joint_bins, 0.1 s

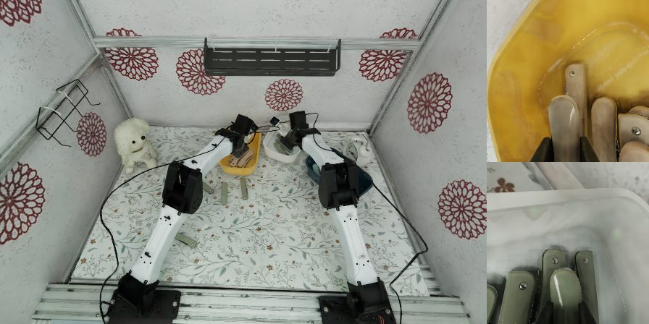R joints 11 158 141 -31 0 -42, 672 -163 35, 70 13 -70, 60 -63 49, 21. L joints -26 155 141 -42 -24 26, 601 73 50, 65 9 -75, -52 -67 -53, 23. Camera -102 6 792, 63 3 -77, 3 -100 -1

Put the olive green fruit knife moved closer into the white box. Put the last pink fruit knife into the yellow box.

128 129 126 135 128 128 0 128 127 120 135 127 129 0
